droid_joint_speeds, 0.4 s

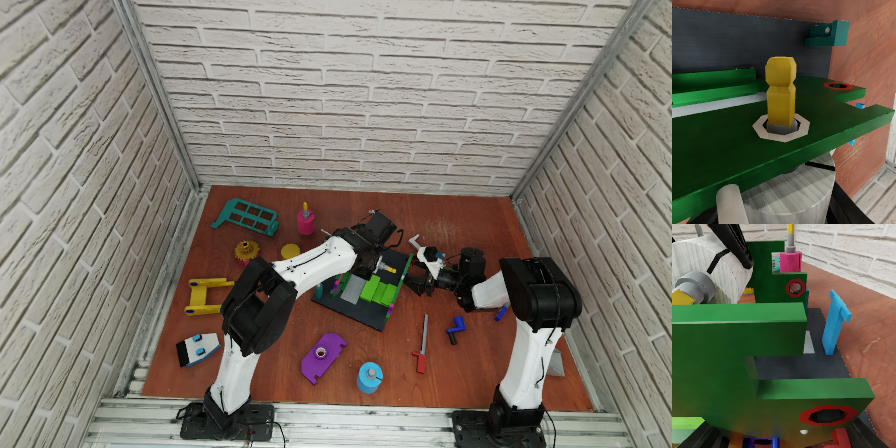R joints 4 120 42 49 -58 -26, 394 -132 51, 39 88 -26, 91 -41 0, 70. L joints -42 116 91 -37 -9 -106, 384 -12 112, 45 -20 -87, 80 -35 49, 53. Camera -111 93 905, 61 -2 -79, 2 -100 4

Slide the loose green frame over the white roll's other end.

[0.06, 0.04, 0.03, 0.05, 0.05, 0.05, 0.38, 0.00, 0.00, 0.00, 0.00, 0.00, 0.00, 0.56]
